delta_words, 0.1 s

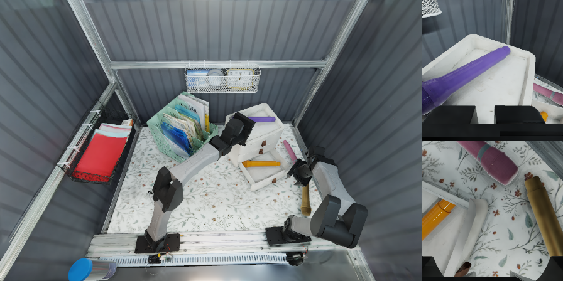R 407 805 361, 4 95 31, 74 18 -65, 47. L 171 645 532, 65 34 68, 72 1 -70, 0. Camera 899, -1 79 62, 100 1 0

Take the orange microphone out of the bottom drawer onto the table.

R left 37 up 26 away 62 tipaway 6 cw 22 tipleft 5 close 1 L left 4 down 29 near 3 tipnear 3 tipleft 2
